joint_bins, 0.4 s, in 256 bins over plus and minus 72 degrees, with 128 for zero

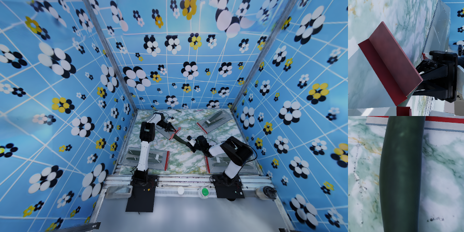R joints 36 99 26 37 -17 -13, 282 -44 26, 46 69 -56, 83 -55 0, 21. L joints -10 145 117 -84 67 31, 393 73 82, -33 -87 -36, -24 -29 93, 1. Camera -135 45 915, 65 3 -76, 1 -100 -4

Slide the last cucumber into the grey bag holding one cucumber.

132 155 146 150 131 135 47 128 129 130 126 128 130 0
